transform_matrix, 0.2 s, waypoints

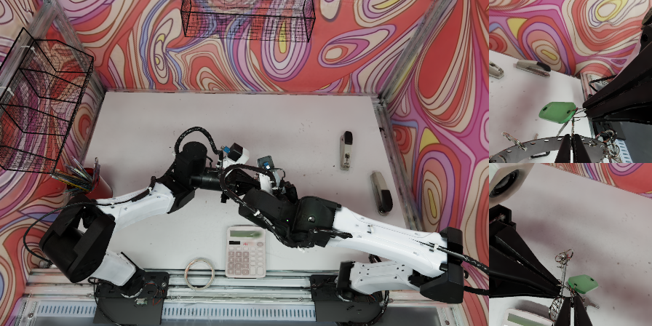R 203 -70 246, 78 14 -62, 27 -95 13, 2. L 220 -42 219, -9 -99 -13, -93 3 38, 1. Camera -123 -5 932, 50 0 -87, 1 -100 1
right matrix: 0.570 0.273 0.775 0.203 0.269 -0.953 0.138 -0.070 0.777 0.130 -0.616 0.246; gripper: 0.002
left matrix: 0.369 -0.925 -0.088 0.220 -0.154 0.033 -0.988 -0.042 0.917 0.378 -0.130 0.219; gripper: 0.001

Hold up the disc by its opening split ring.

right matrix: 0.587 0.310 0.748 0.196 0.275 -0.945 0.175 -0.063 0.762 0.103 -0.640 0.243; gripper: 0.000
left matrix: 0.344 -0.939 -0.032 0.230 -0.127 -0.012 -0.992 -0.042 0.931 0.345 -0.123 0.221; gripper: 0.000
